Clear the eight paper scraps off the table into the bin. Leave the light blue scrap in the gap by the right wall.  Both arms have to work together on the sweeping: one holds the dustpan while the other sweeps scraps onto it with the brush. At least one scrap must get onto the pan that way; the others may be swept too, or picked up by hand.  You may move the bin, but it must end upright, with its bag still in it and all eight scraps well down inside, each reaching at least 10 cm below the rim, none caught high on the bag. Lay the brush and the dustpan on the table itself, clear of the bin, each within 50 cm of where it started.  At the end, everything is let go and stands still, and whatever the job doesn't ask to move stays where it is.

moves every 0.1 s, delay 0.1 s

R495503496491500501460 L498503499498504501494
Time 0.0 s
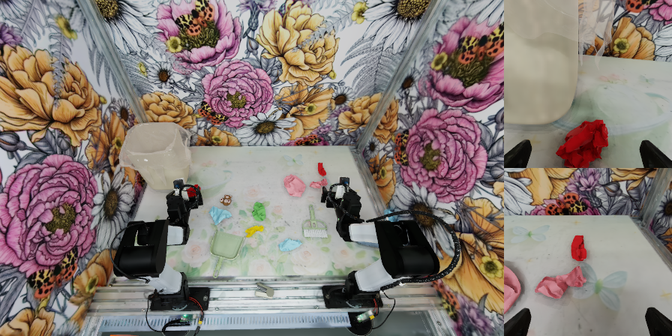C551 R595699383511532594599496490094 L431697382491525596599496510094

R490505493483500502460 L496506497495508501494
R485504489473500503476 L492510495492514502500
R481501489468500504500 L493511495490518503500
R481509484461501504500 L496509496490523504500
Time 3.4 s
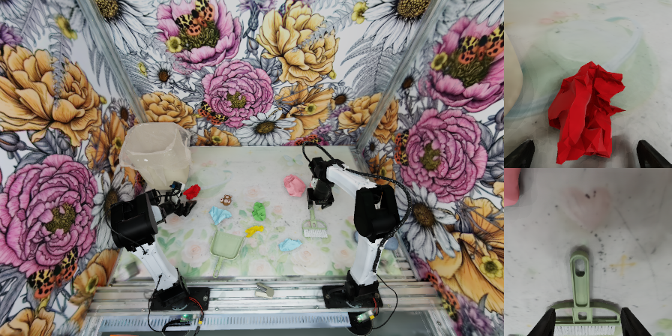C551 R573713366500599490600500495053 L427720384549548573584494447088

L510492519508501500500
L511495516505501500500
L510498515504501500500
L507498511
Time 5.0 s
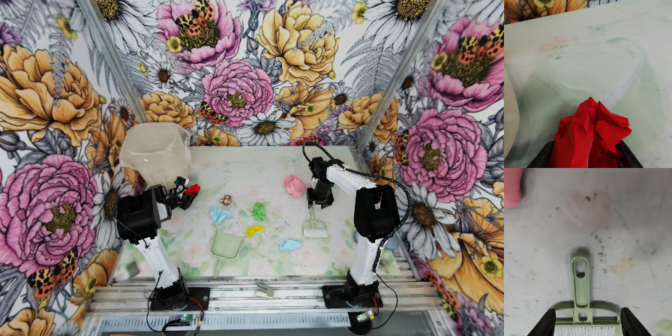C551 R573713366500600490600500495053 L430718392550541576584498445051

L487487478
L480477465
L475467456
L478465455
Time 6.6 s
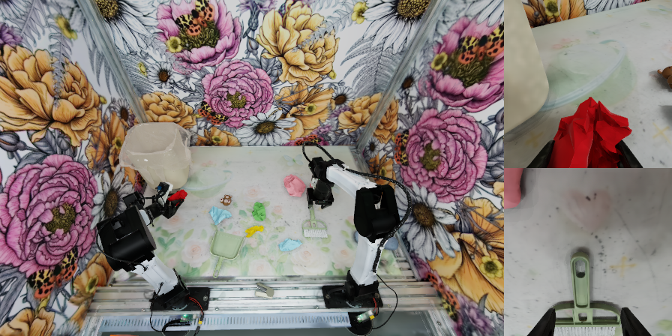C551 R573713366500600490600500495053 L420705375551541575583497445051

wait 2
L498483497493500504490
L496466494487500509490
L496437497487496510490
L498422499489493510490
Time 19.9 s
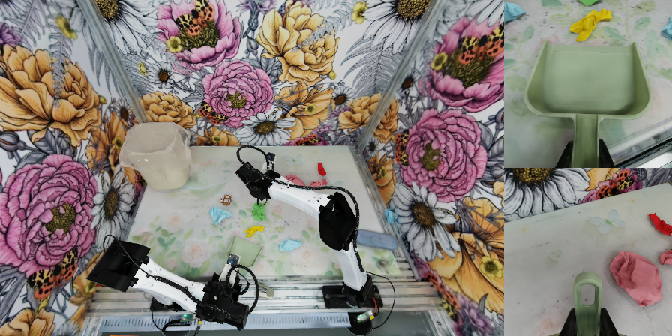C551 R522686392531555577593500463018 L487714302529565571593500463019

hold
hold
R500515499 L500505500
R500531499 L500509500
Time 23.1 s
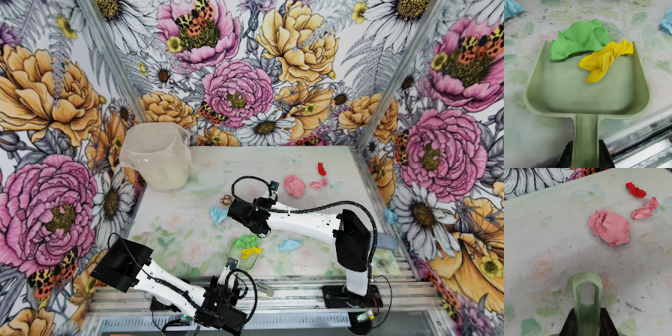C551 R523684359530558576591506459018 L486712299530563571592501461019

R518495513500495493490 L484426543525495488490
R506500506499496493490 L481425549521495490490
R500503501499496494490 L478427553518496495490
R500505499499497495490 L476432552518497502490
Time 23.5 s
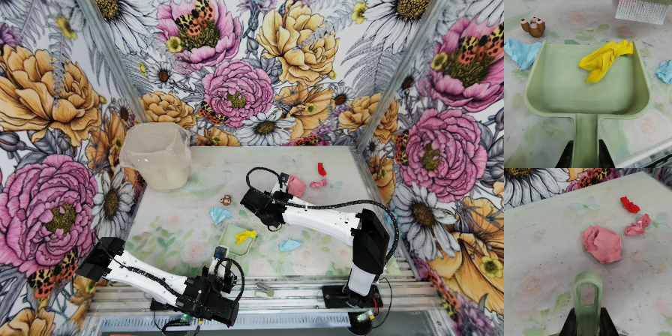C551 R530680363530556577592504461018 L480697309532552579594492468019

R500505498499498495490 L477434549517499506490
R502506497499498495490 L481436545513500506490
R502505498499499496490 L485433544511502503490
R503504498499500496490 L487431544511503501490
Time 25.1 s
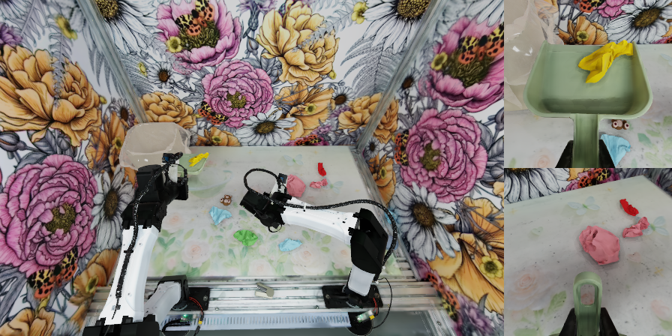C551 R530681363531556577593499463018 L439652364513553584599492489019

L442455535511495506490
L440460533509494507490
L437464532508494508490
L436466531508493508490
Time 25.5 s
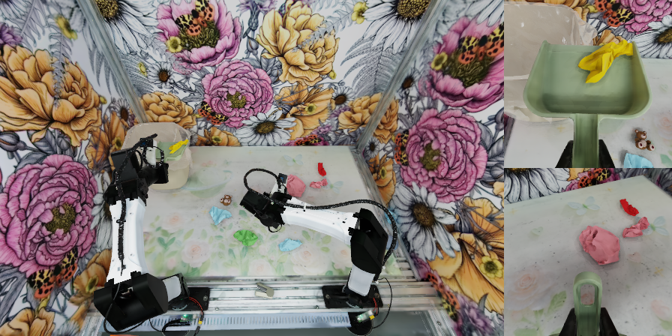C551 R530681363531556577593499463018 L420648375508554584599490496019

L440467528508493509490
L445468525507494509490
L464467517508496509490
L479467510508497509490
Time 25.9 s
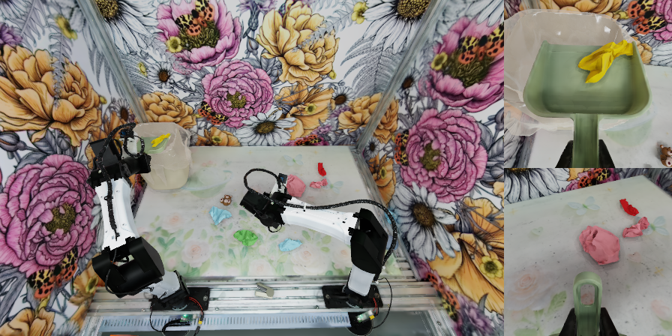C551 R530681363531556577593499463018 L403648384503556583599490503019

L490469503508498509490
L492467503509499509490
L492467503509498509490
L491467504509498509490
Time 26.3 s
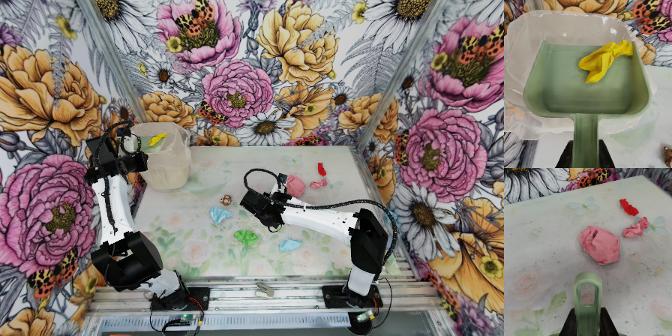C551 R530681363531556577593500463018 L401648384503556583599490503019

L491471503509498509490
L492479502507497507490
L493487501504497505490
L495490499503498503490
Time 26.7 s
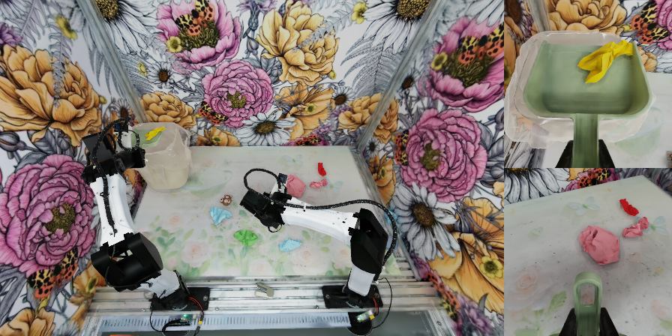C551 R530681363531556577593500463018 L400642386500552586600495503019

L498492499503499502490
L499493498
L500495499
hold
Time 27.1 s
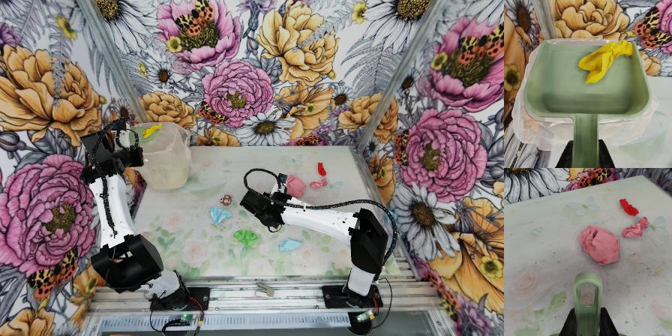C551 R530681363531556577593500463018 L399639385497549587600498504019

L501505500
L501505501
L501506501
L501505501
L501505500
L501505500
L501505501
L501505501
R507500516500498500490 L504506502491497493490
R514499533500497500490 L508507504483494487490
R524499556500494500490 L512507506476490479490
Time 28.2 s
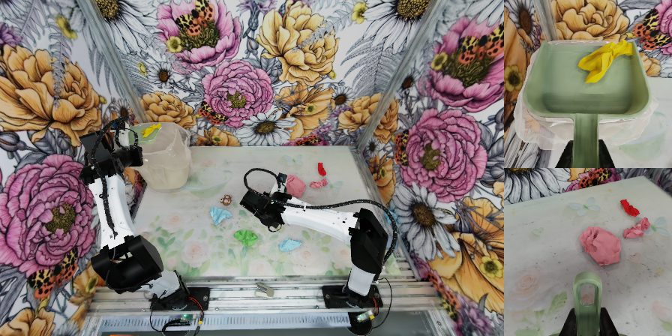C551 R530681365531555577593500463018 L398639386497551586600497506019

R531500570499492500490 L519509505472487474490
R529497578499488501490 L524513499474482469490
R523495581500485501490 L526515495476477466490
R518496583500483501490 L527514493482473464490
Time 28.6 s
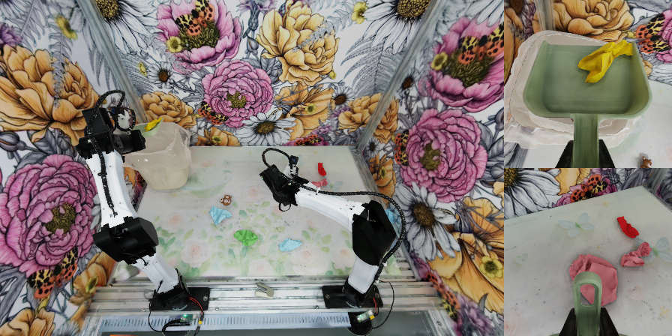C551 R545681387532556576592499462018 L402635392500564577596478518019

R513498586500482501490 L525507496487470464490
R512499588501481501490 L522505499491468464490
R514497587501481501490 L519502505494467465490
R510496577502482502490 L516503509495467465490
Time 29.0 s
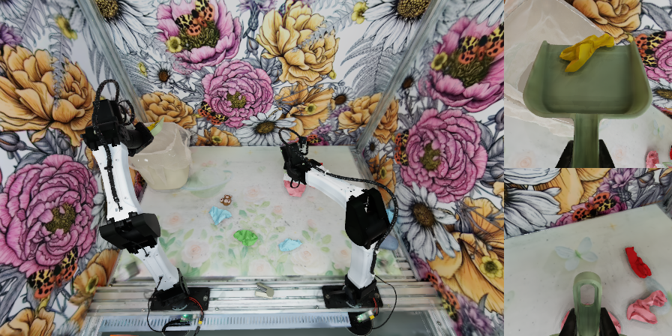C551 R556682413526558577595498469018 L409634393503569573576451543019

R507495567502484502490 L514503511496467466490
R497497541502486502490 L509505508496476475490
R490498521502489501490 L505507502496484484490
R488500507501491501490 L500507496497498500490
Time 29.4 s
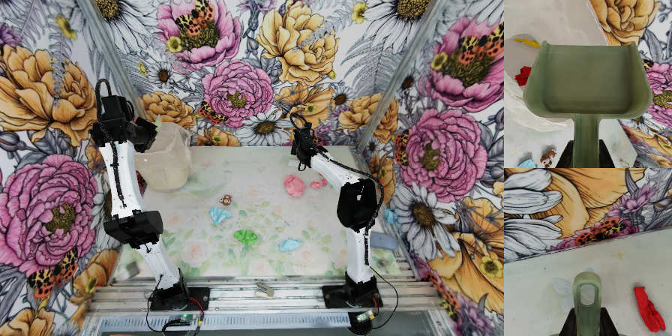C551 R563681432520557580597499476018 L413633396503568573546434559019

R487499505501493501490 L497507493497508513490
R488499505502494501490 L495505489499517524490
R489499505502494501490 L494496485502523532490
R490498505502495502490 L496489482505527536490
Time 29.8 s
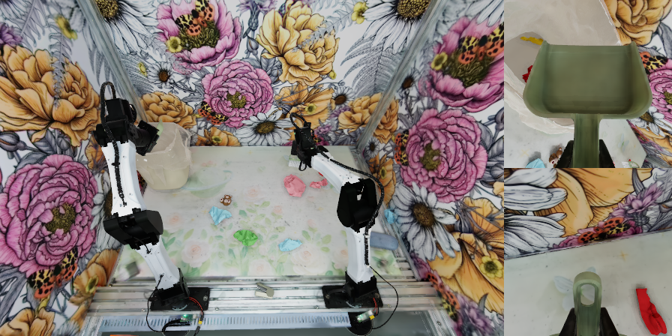C551 R562681432517558580598499480018 L412638395503572570555441559019

R492498504502497502490 L496485483507529539490
R495499503 L505488484507530539490
R497499502 L514492486507531539490
R500499502 L539495487507530534490
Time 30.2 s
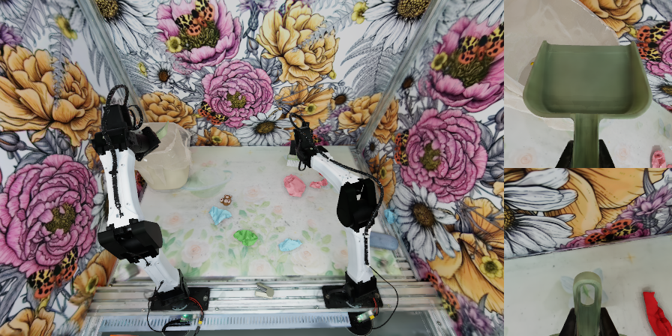C551 R560681433513557581599500483018 L413637390500569572584461537019

L562496489507530529490
L578497490508527523490
L579498490508523519490
L573505488507516515490
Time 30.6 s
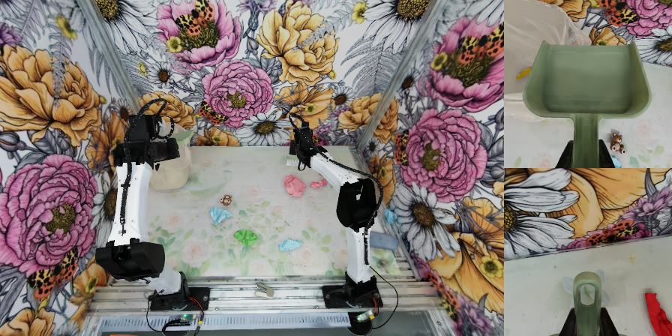C551 R559681433513557581599501484018 L435639385507567574598483506019

L570510488507512513490
L567518485506507510490
L564521484506504507490
L560523484505499505490
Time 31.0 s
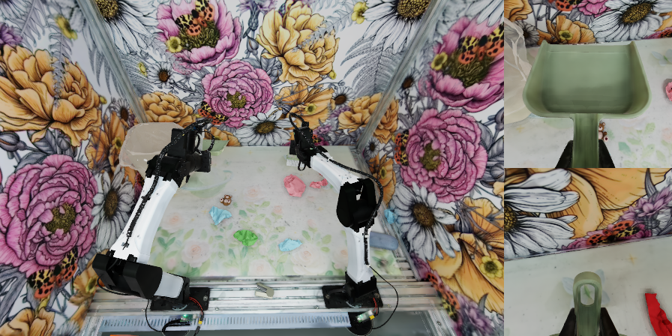C551 R559681433513557581599501484018 L462646379515566573599495484019

L558524484506496503490
L557527483505494501490
L555530483505492500490
L555532484505491499490
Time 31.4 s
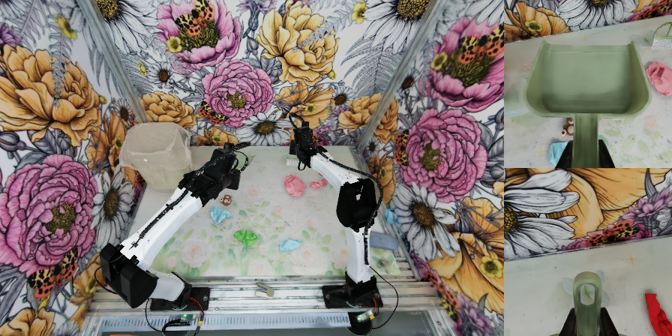C551 R559681433513557581599501484018 L485658370517566573597500477019

L556536485504491499490
L557541485503491500490
L557541484502491500490
L558541484503491500490
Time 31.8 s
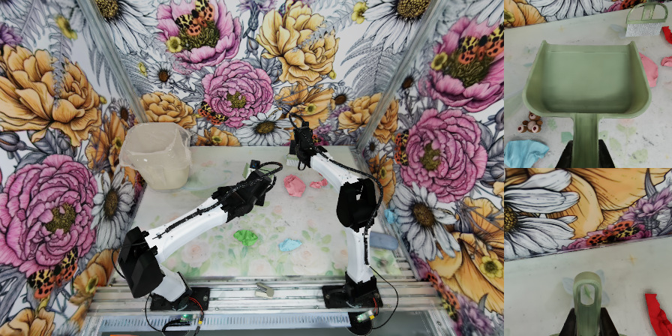C551 R559681433513557581599501484018 L507670363518565574597500477019

L558540483503492500490
L558537484504492499490
L559532485505492497490
L549533489505492497490
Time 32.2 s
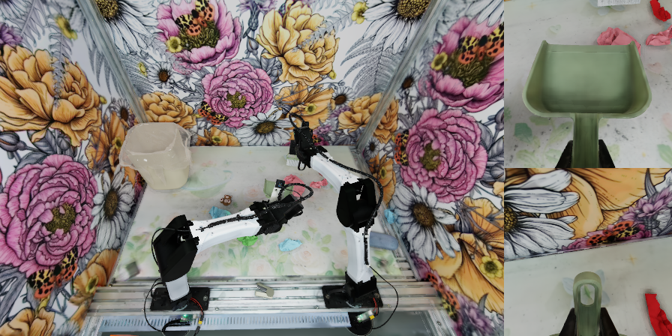C551 R559681434513557581599501484018 L528687355516567573597502477019

L538536491504493498490
L525541495503493500490
L519544497503494501490
L515542499503495501490
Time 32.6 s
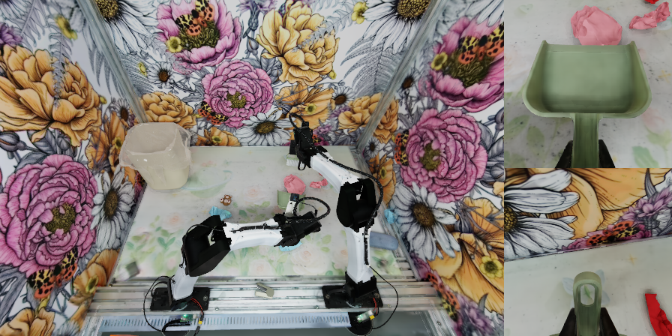C551 R559681434513557581599501484018 L541701350515567573598500480019

L512539500502496501490
L506523501502496501490
L502510501503497501490
L500502500503497501490
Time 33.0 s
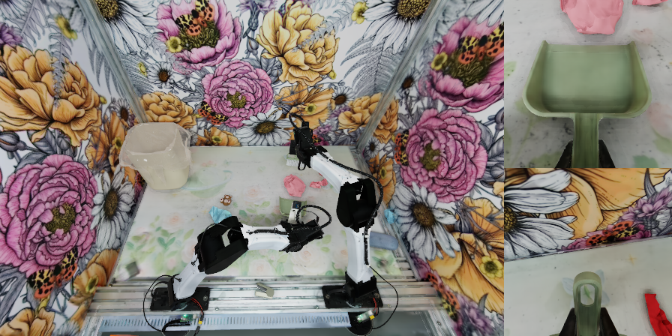C551 R559681434513557581599501483018 L545713350515567572598499481019

L499500500503498502490
L497501500502498504490
L496502499502498504490
L496502499502498504490
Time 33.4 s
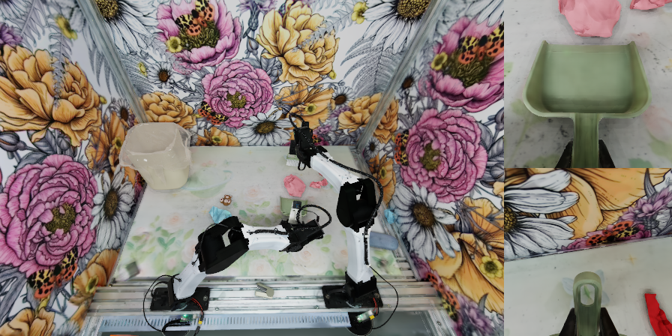C551 R560681433513557581599501483018 L546712350516566573598497482019

L496503499501498504490
L496503500501499504490
L496502500
L497501500
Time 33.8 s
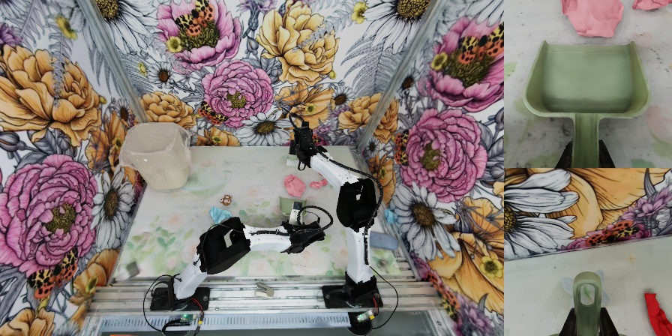C551 R560681433513557581599501483018 L545713350513566574599500484019

hold
hold
hold
hold
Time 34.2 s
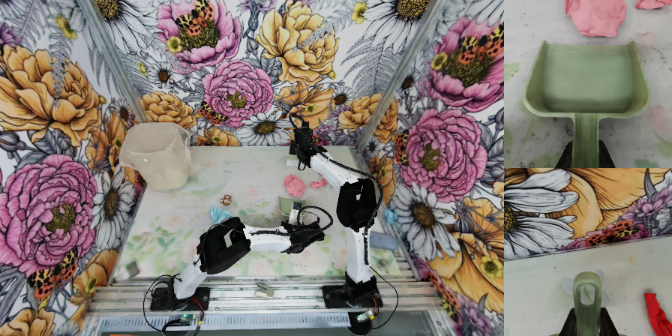C551 R560681433513557581599501483018 L545713350512565575599501484019

R500517500 L502505499
R500534500 L504508499
R500546499 L505512499
R500554498 L507513499
R499541495 L507508500
R498524491 L505507499
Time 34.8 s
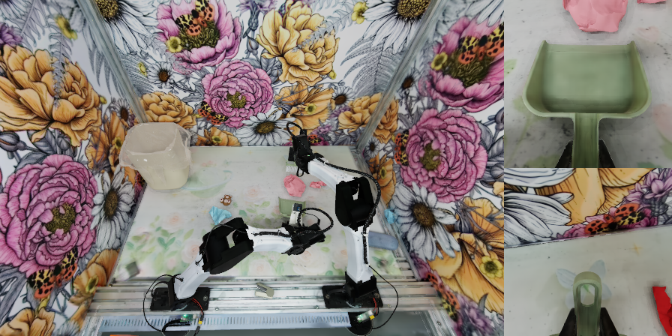C551 R560694432514559580599499483018 L545716350511565575599502484019

R496508481504500501490 L503506498
R493499472504500501490 L502505498
R490499457 L502505498
R488500448 L502505498
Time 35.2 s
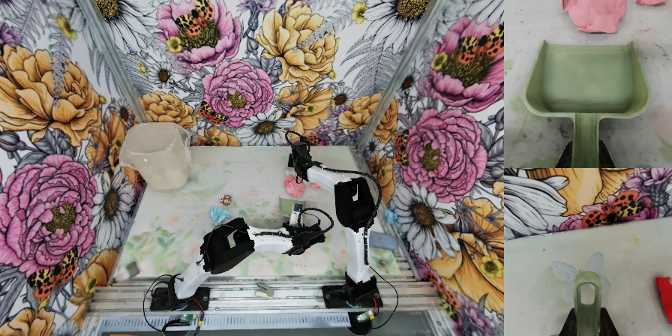C551 R560698428515556582598500482018 L546716350511564576599502484019

R488500444 L502505498
R490500444 L502505498
R494500447 L501505498
R497499450 L501504498
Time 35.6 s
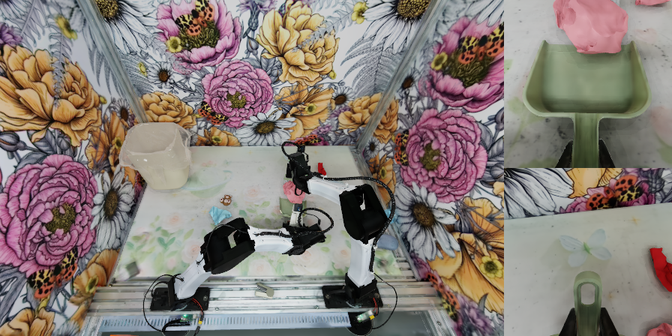C551 R556698413514556581599499484018 L546716351511564576599501485019

R500498452 L500504497
R501498453 L500504498
R502498467 L500504498
R503497480 L500503498
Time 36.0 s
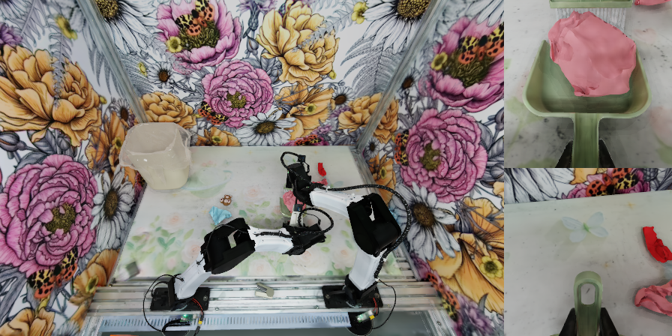C551 R554698400513557581599499485018 L546716351512564576599500485019

R508489504498501502490 L499503498
R512481518494501502490 L499503498
R524468533497501502490 L499490498500501501490
R536464542500500501490 L499477497502501500490
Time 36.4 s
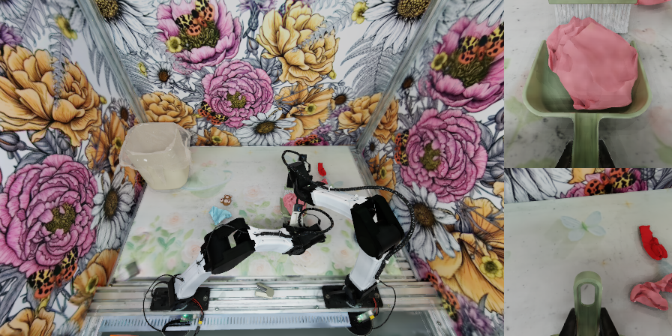C551 R556694402514558580599500483018 L546716350512564576599500485019

R540477532499498499490 L498464497510501499490
R535488525498496497490 L497451497519500497490
R516497513497494498490 L479434505524500496490
R501500505498494499490 L463417518528497493490
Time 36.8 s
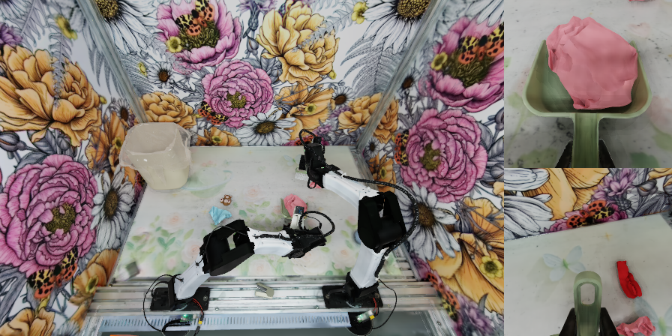C551 R570683414517555582598501478018 L546715347513563577598504480019

R494502500498494500490 L446405533525495490490
R494502499499496500490 L438401542521493489490
R495501499499496500490 L430406545516492490490
R496501500499497500490 L428414541513493492490
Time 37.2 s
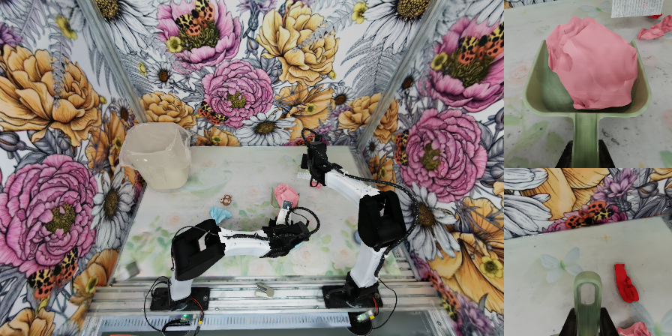C551 R571683415516556581598500481018 L530698352516552584598505479019

R496501500 L429424535510496494490
R498500500 L429430531509498496490
L428433529508499497490
L427436527507499499490
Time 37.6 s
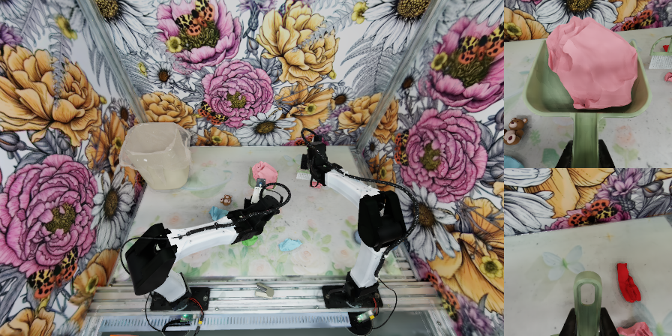C551 R570684415514557581599500483018 L507678363514546588599500484019

L427438525506500499490
L428440523505501500490
L429438522505501499490
L431431522507502498490
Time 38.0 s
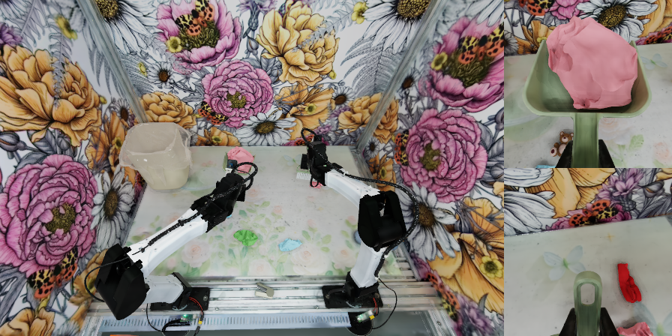C551 R570684415514557581599500483018 L483665372511547587599500488019

L429432519508502498490
L427436516508501499490
L429444511507501500490
L433449508507501500490
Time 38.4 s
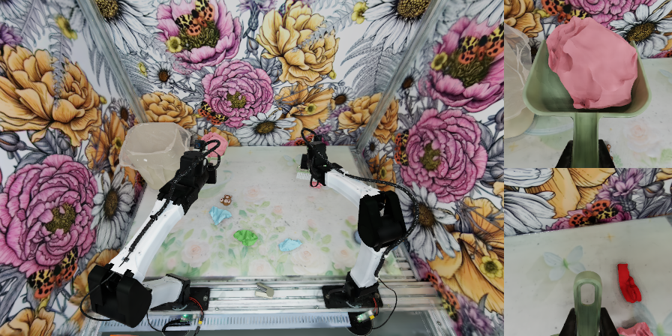C551 R570684415514557581599500483018 L457653380508549587600498492019

L436458507507501501490
L436466507506500501490
L435473505505499502490
L434473504505498503490
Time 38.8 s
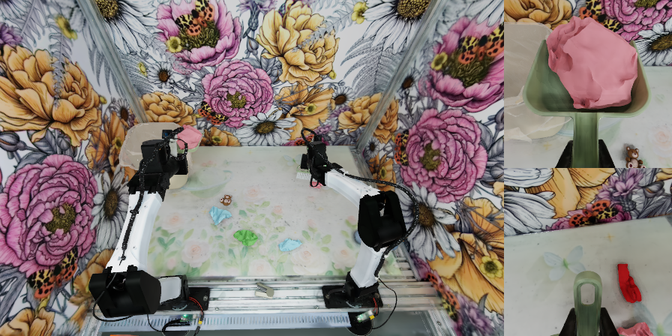C551 R570684415514557581599500483018 L434647383505551586600495496019

L433471504506497504490
L432471504506497504490
L437472503506497505490
L442473502506497506490
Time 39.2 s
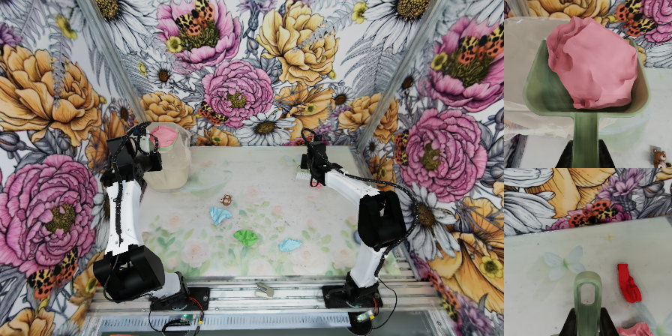C551 R570684415514557581599500483018 L410647385501554584600493503019

L465473501506499506490
L483473500507501506490
L495473499508501506490
L497472499509500507490
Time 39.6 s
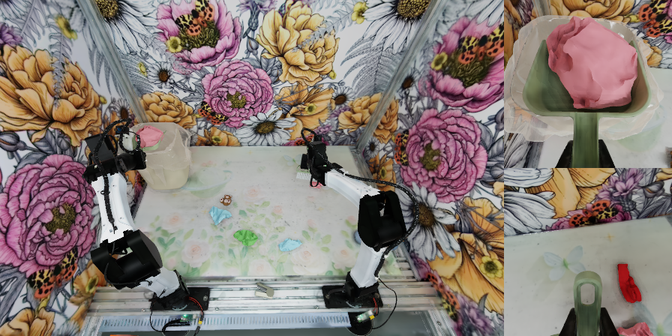C551 R570684415514557581599500483018 L399647385500556583600492505019

L496472500509500507490
L495472499509499507490
L495472499509499507490
L496474500508499506490
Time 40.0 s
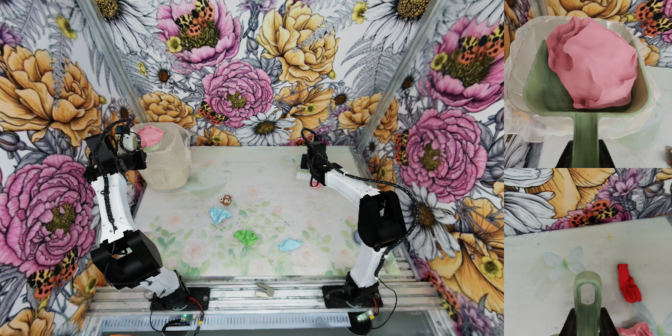C551 R570684415514557581599500483018 L400646385501556583600493504019

L496477499507499505490
L496485499505499503490
L496495499
L498503500
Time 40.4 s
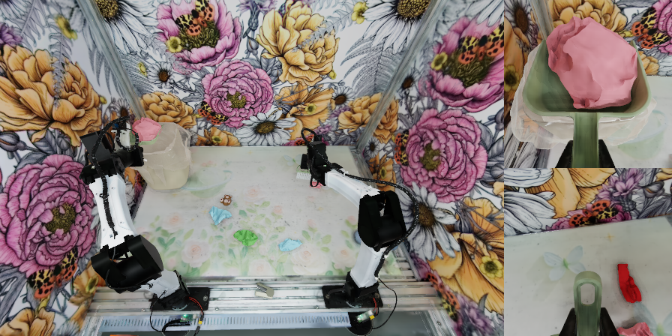C551 R570684415514557581599500483018 L399639385498549587600498503019

L499506501
L500506501
L500506501
L500506501
L500506501
L500506501
L500506501
L500506501
R510500511501502500490 L504507502491496493490
R521499523501504500490 L508508504483493487490
R535499539502506500490 L512507506477489480490
